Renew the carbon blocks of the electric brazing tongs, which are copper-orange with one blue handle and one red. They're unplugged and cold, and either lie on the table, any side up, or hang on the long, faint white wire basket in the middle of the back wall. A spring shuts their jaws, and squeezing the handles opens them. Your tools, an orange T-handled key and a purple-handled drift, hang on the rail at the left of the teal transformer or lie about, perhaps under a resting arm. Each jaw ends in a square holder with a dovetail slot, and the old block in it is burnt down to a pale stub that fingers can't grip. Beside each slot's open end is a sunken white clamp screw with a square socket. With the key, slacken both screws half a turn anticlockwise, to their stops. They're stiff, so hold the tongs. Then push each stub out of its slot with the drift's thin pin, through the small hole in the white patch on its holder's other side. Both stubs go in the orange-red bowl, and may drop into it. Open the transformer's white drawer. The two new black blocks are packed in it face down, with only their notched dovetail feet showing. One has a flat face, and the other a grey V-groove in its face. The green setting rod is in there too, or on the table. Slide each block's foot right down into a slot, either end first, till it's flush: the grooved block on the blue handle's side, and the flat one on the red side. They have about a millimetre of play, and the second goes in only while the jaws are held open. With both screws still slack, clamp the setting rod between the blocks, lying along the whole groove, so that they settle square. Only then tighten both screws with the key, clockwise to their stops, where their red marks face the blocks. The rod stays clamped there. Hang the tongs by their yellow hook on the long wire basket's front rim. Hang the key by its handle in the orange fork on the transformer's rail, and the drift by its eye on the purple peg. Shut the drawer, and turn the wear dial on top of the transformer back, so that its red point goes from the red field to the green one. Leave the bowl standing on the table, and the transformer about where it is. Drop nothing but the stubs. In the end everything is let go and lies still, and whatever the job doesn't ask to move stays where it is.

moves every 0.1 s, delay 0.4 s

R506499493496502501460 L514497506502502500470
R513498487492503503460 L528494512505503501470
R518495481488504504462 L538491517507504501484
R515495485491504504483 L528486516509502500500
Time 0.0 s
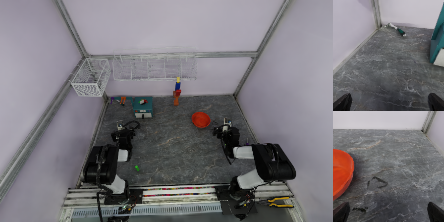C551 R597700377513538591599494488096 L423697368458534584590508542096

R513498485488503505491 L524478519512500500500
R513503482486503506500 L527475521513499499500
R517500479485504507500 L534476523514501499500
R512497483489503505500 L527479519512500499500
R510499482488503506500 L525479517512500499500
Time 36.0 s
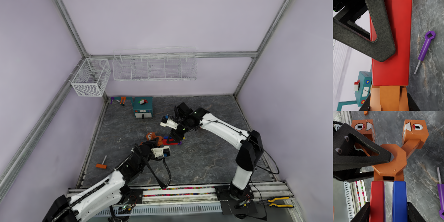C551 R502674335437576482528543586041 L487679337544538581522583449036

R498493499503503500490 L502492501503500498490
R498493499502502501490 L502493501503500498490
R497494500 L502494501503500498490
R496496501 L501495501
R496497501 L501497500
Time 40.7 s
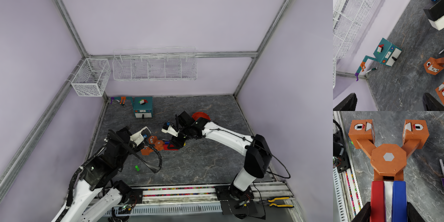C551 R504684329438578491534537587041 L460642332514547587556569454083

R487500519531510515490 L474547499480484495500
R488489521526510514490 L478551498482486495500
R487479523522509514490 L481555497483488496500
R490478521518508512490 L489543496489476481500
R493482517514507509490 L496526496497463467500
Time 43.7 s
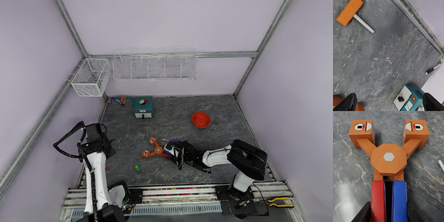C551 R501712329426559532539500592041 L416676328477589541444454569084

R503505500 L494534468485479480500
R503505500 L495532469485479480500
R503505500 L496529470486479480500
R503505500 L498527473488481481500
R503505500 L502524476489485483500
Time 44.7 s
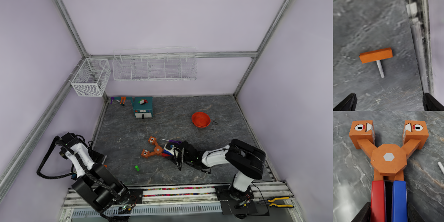C551 R500712330425557533540499592041 L397693316492599515405488529084

R502504498 L522523482492499489500
R502504498 L522523483492499489500
R502504499 L521523482492499489500
R502504499 L522520482492500489500
R502504499 L522516482492500490500
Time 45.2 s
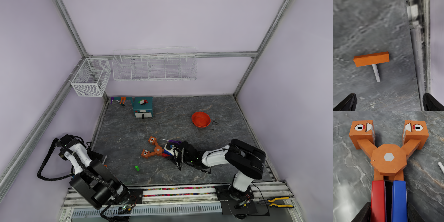C551 R500712330425557533540499592041 L395696316492598515404488525084

R502504499 L522514482492500490500
R502503499 L523514482492500489500
R502504499 L524514481492500489500
R502503499 L524514481492500489500
R502503499 L522512482492500490500
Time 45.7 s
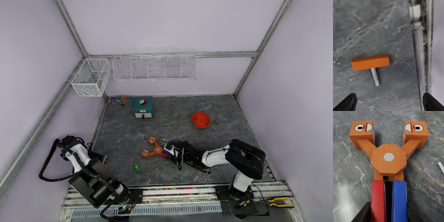C551 R500712330425557533540499592041 L394699316492598515404488524084

R502503499 L517507486494500492500
R502503499 L512504490495500494500
R502503499 L508502493497501496500
R502503498 L505501496498500498500
R502503498 L502500498
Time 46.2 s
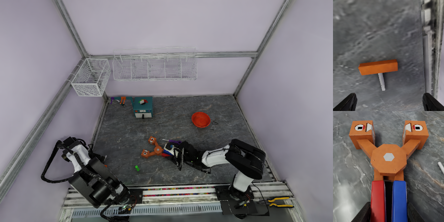C551 R500712330425557533540499592041 L397701314496599512403493525084

R502503498
R502503499
R502503499
R502503499
R501503499 L499508500
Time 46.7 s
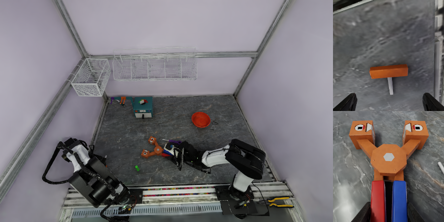C551 R500712330425557533540499592041 L400702312501600509403498525084

R501503499 L499515500
R502503499 L498514501
R502503499 L495514503
R501503499 L492513505
R501503498 L493513504
R501503499 L493511504
R502503499 L493509504
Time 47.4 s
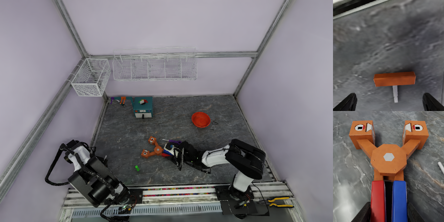C551 R500712330425557533540499592041 L402706311502600508403500525084

R502503499 L494509504
R501502499 L495509503
R501502499 L495509503
R502502499 L494509503
R501502499 L495506503
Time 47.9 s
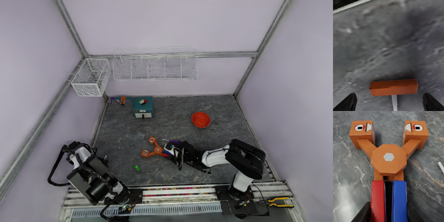C551 R500712330425557533540499592041 L401710311502600508403500525084

R501502499 L495503503
R501502499 L495501503
L495501503
L496501502
L496501502
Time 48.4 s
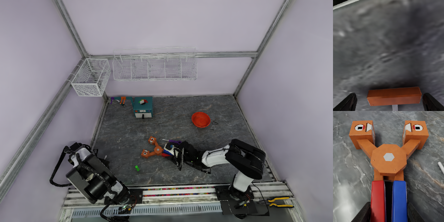C551 R500712330425557533540499592041 L401713311502600508403500525084

L497500501
hold
hold
hold
hold
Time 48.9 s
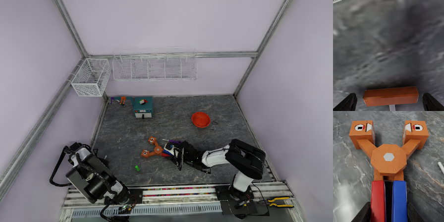C551 R500712330425557533540499592041 L400713312501600509403498525084

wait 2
L500499500500500500467
L500499500500500500467
L500499500500500500482
L500500500500500500485
L500500500500500500485
L500499500500500500485
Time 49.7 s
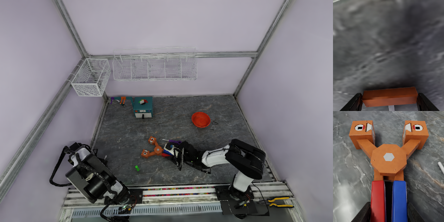C551 R500712330425557533540499592041 L400714312500600509403498524068

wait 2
L500495500
L500490500
L500482502500502501490
L500475505501503504490
L502474511502508509490
L506477515501513513490
L507481519501517516490
L505483520500518519490
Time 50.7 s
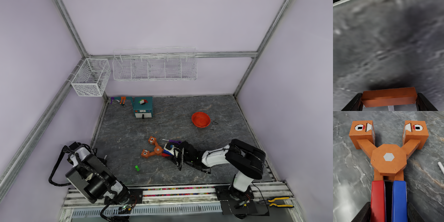C551 R500712330425557533540499592041 L400711312501600509403499525066

L502484521501517521490
L501485521501517522490
L500486521502517522490
L499485522502517523490
L498484523503518523490
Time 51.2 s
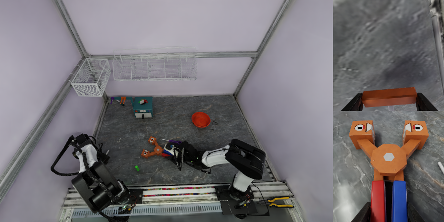C551 R500712330425557533540499592041 L403704319488599512411484543066

L498483524503518524490
L497482525504518524490
L497481526504518524490
L497480527505518525490
L497478528506518525490
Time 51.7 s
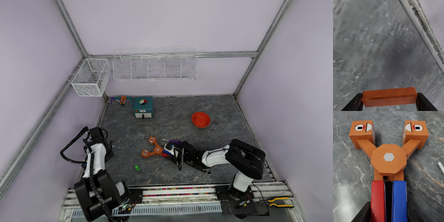C551 R500712330425557533540499592041 L407699327470594518431465563066

L498477529506518525490
L498476530507518525490
L498475531507518525490
L499474530508519525490
L499471531508519525490
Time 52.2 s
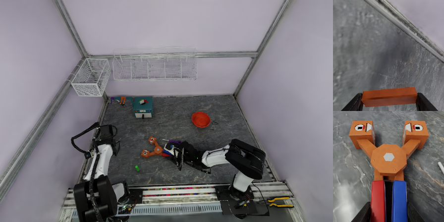C551 R500712330425557533540499592041 L409696334455585529459452578066

L500470532509519525490
L501469534509519525490
L502468534510519525490
L503467534510519525490
L504467534510519525490
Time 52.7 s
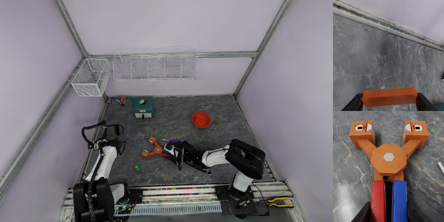C551 R500712330425557533540499592041 L411692343446573543493446584066

L504466534510520525490
L505466534510520524490
L507466534510520524490
L510466535511522523490
L511465535511523523490
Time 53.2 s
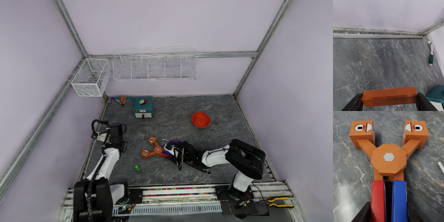C551 R500712330425557533540499592041 L412688351444560557524446580066

L512464535512523522490
L513462535512523522490
L512461534513523522490
L512460533513523522490
L513458533513524522490
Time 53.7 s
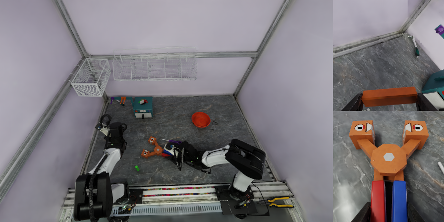C551 R500712330425557533540499592041 L414683361449545573559457568066

L514456533514524523490
L514452534515524523490
L515446536517524523490
L515443536517525523490
L516443535518525523490
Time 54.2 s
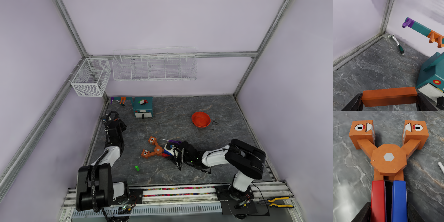C551 R500712330425557533540499592041 L417681371462537585583473549066

L516445533517525523490
L515449532516523521490
L514452530516519518490
L512456526516515514490
L510461522515511510490
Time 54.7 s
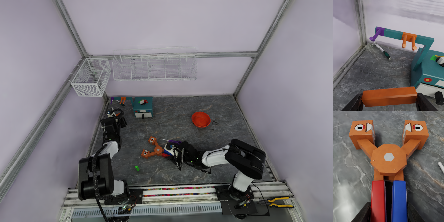C551 R500712330425557533540499592041 L419676381480530593597491523066

L507463519514507507490
L504463518515504506490
L503463517515503505490
L503464517514503504490
L504463517514503504490
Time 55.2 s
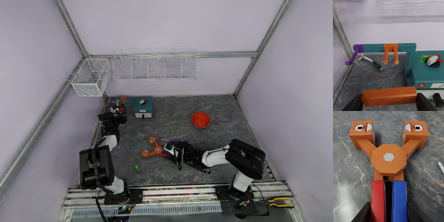C551 R500712330425557533540499592041 L422673389495527596600504504066

L504462517515503504490
L505464514514503504490
L505466511514502503490
L505464509514502503490
L504463508514502503490
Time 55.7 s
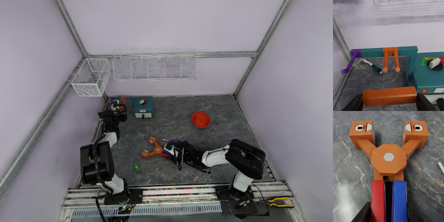C551 R500712330425557533540499592041 L421673393496526596600506503066

L504463508514502503490
L504463508514502503490
L504465508514502503490
L504471506512502502490
L503478503509501502490
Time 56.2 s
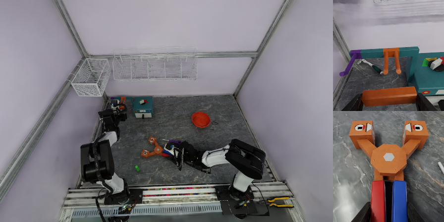C551 R500712330425557533540499592041 L421673394496526596600506503066

L502485502506501501490
L500491501504500501490
L500494500
L500498500
hold
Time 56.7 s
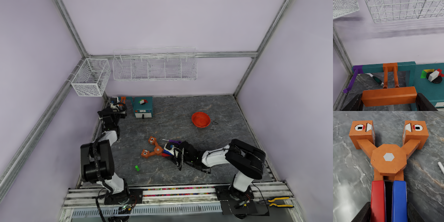C551 R500712330425557533540499592041 L422666396497517599600508502066

hold
L499502499
L499502499
L499502499
L499502499
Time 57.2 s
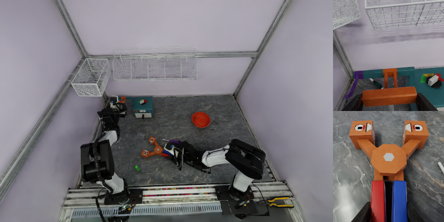C551 R500712330425557533540499592041 L422664397497513599600509502066

L499502499
L499502499
L499502499
L500503505500500501490
L501504511
L501505518
L500505524
L499504525
L498503522
L499503517
L499506513
L499508511
L499509510
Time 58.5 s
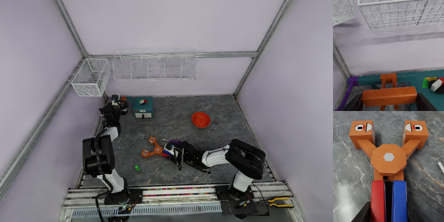C551 R500712330425557533540499592041 L423665403498514599600510501066

L499507509
L499507508
L499507507
L499507507
L499506506
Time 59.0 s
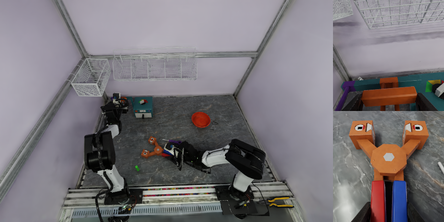C551 R500712330425557533540499592041 L422667407498514599600510501066

L499503505
L499501504
L500501504
L499502504
L499502504
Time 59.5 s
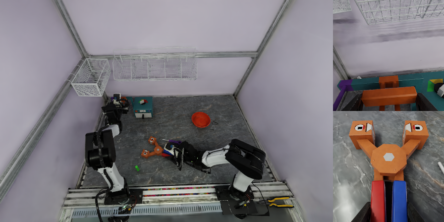C551 R500712330425557533540499592041 L422669408498514599600510501066

L499502503
L500501502
hold
hold
hold
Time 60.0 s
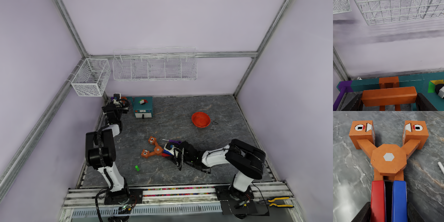C551 R500712330425557533540499592041 L422669409498514599600510501066

hold
L500501500500500501519
L500501500500500501519
L500501500500500501515
L500502500
L500503500
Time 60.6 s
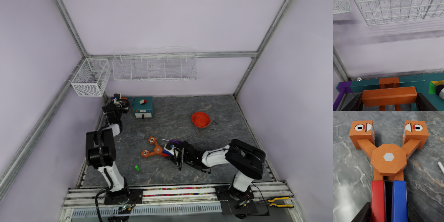C551 R500712330425557533540499592041 L422669409497513599599510501068

L500503499
L500502500496500499500
L500502500493500499500
L500503500485499498500
L500505499479498497500
L500506497474498497500
L501505493471498497500
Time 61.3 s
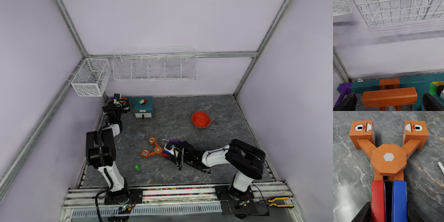C551 R500712330425557533540499592041 L422669410497513599599511501084

L501507490469498497500
L501511487467497496500
L501517485466497496500
L501526484464497495500
L500537483461497495500
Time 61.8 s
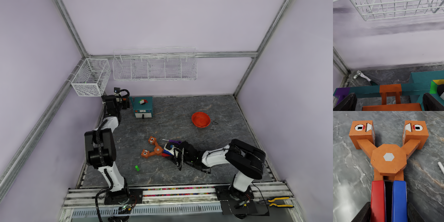C551 R500712330425557533540499592041 L422668413496531595600509501084

L501540480460497495500
L501537478460497495500
L502532475460497495500
L502528473468497495500
L503529469475497496500
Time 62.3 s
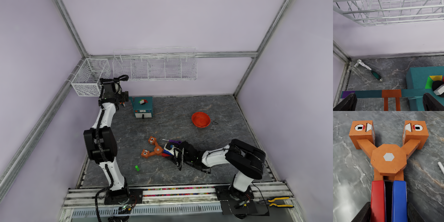C551 R500712330425557533540499592041 L421663416496558581600506501084

L503529467480498496500
L503525472484498497500
L502520478487498497500
L502516483490498498500
L501513487492498498500
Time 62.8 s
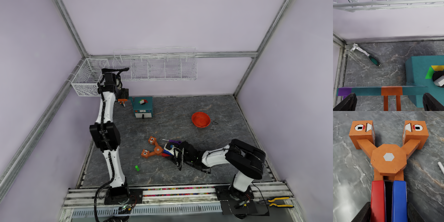C551 R500712330425557533540499592041 L421665416496577564600503501084

L501509491495499498500
L501506495497499499500
L500504497
hold
hold
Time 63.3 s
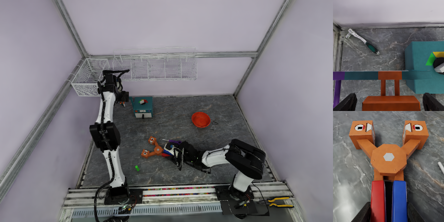C551 R500712330425557533540499592041 L422669411497583556600501503084

L500497501
L500496502
L500496502
L500496502
L500496502
